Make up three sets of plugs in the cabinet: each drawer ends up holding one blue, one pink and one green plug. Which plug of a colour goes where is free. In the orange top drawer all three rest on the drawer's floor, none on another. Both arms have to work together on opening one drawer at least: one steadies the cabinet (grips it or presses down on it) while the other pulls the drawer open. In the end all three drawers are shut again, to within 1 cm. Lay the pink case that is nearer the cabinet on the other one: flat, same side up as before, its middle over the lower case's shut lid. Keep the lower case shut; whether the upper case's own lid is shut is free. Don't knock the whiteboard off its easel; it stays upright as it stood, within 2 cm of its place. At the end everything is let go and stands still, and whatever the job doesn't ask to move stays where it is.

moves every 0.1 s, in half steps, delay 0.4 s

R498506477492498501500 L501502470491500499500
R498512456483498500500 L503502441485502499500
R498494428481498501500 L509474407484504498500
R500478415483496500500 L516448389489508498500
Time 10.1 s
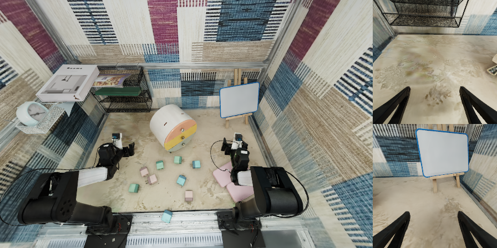C550 R568672363510520597599498490090 L405682362500547589600498501089

R486462413483488500500 L535416388497526493500
R472464416481478501500 L552408388502542489500
R431482413475448501500 L580418378505562485500
R397490409468422501500 L605420370511580485500
R369486392471404502500 L614422367521584488500
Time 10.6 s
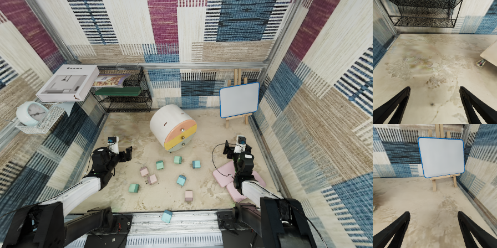C550 R568664353510519598600498490090 L406673350502547588600498499089

R352478370477392507500 L615424364526584490500
R367478369486406508500 L592444392522564496500
R388476376494422507500 L567458423519546499500
R423486411496446506500 L543480456508530499500
R452494448495466504500 L527486475504518499500
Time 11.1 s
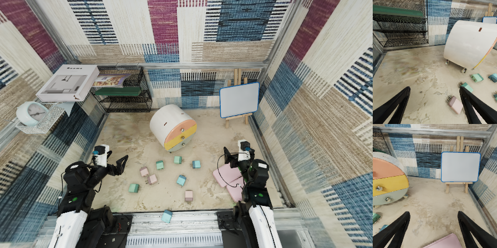C550 R556650337478520596597497523090 L417652328533531589594496467089

R475502473493480503500 L516488485502512499500
R483500483496488501500 L511486489504508500500
R489494489498492501500 L509484490504506500500
R493492492 L508484493504504500500
R495490493 L504484494504504500500
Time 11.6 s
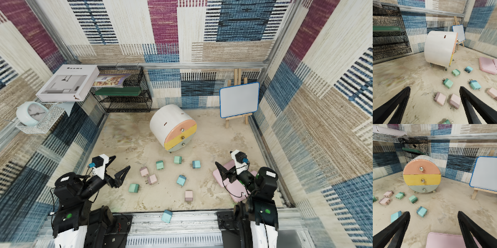C550 R541646321446521581583499556090 L426647317551523583585499447089

R497494497 L503488497
L501494497
hold
hold
hold
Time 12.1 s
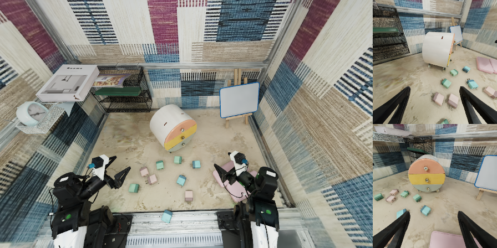C550 R540646319442521579580501559090 L427645316554522581584499445089

hold
R503476535506508498500 L499488520497500503500
R505454569509514496500 L502476538492502507500
R475442614511512496460 L517466577478508510460
R455434646513516499460 L530464606469514514460
R417446647513514501475 L549466633465512515460
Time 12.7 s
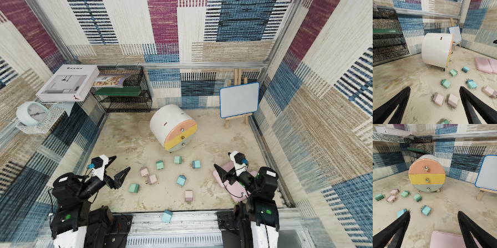C550 R539646319442522578580501560090 L428645315554522581583499444089

R401454638517516504495 L559468644466508517460
R384466611517514506500 L577472642474502521460
R376474590518512508500 L584470637478498521477
R402480559514510510500 L595474631483492522500
R433486536512510508500 L596482628483488523500
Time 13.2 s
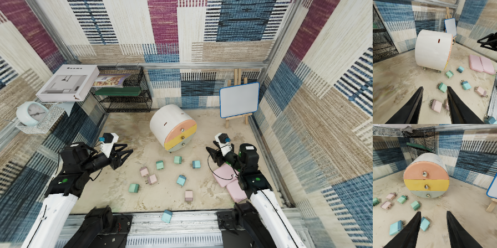C550 R525645339438530572576502565047 L436638333564539566574490434033

R474476523510512509500 L601492620484482525500
R494470519510512509500 L604498615486478525500
R501468515510510509500 L595508599490476523500
R502472510508508510500 L587518587491474523500
R501476508507506508500 L554544558494478517500
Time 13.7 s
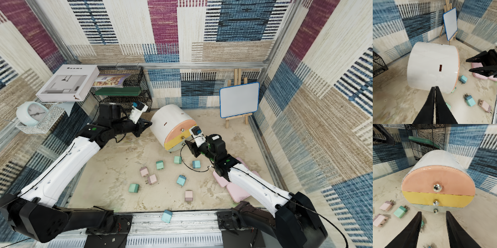C550 R502650350436532570574500567046 L459628361563554557570492429000

R500478506507504508500 L530564540496482512500
R502482506505504507500 L505576518495488508500
R501488504 L499568515498492505500
R501494502 L500560511499494503500
L501548508
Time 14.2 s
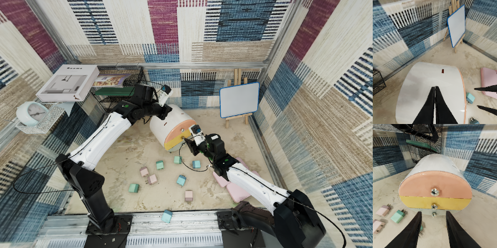C550 R502647351438529573576500565046 L480626378554560559574499433000

L497544503
L495548498495496504500
L494548496491498505500
L493548494490498508500
L493548492488496507500
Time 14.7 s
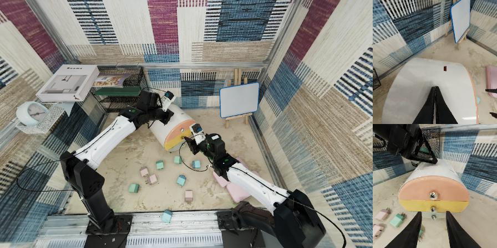C550 R502646352439526575577500563046 L481634379552561560576500434000

L493548492488496507500
L493550492488496507500
L493548492488496509500
L493548492488496509500
L493548492486498509500
L493546492486498508500
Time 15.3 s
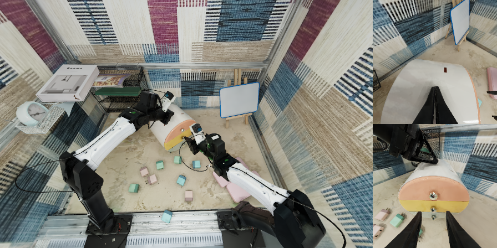C550 R502646352439526575577500563046 L481634380553559561576501434000

L495546491486498508500
R488498513502502499500 L494546489486498508500
R475496529 L494546489486498508500
R462500547 L494546489486498508500
R457506557 L494546489486498508500
